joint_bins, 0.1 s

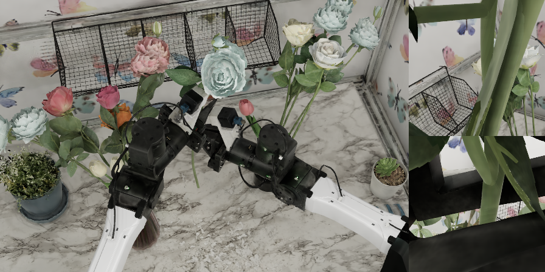R joints 41 88 85 7 -11 -2, 356 41 437, 62 78 6, 78 -62 3, 3. L joints -33 89 107 -15 16 12, 359 12 518, 66 -75 4, -73 -64 -23, 20. Camera -377 176 1460, 57 -12 -81, -21 -98 0

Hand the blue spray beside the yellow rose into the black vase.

128 128 128 128 128 128 0 128 128 128 128 128 128 57
